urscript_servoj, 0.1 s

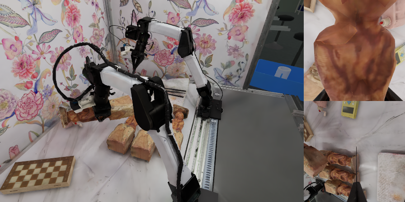R joints -3 121 131 -92 -29 5, 422 -248 234, 15 47 -87, -8 -87 -49, 2. L joints -26 122 117 -66 -6 -71, 445 107 165, 35 -5 -94, 67 -69 28, 74. Camera 11 595 675, 28 -75 -59, -94 -34 -1
servoj([-0.0589, 2.1092, 2.2828, -1.5997, -0.5073, 0.0926]) # right
rq_move(251) # right
servoj([-0.4535, 2.1226, 2.0434, -1.1530, -0.1032, -1.2386]) # left
rq_move(58) # left

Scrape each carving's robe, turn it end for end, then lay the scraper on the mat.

rq_move(255) # right
servoj([-0.4606, 2.0860, 2.0285, -1.2390, -0.0925, -0.9798]) # left
rq_move(168) # left
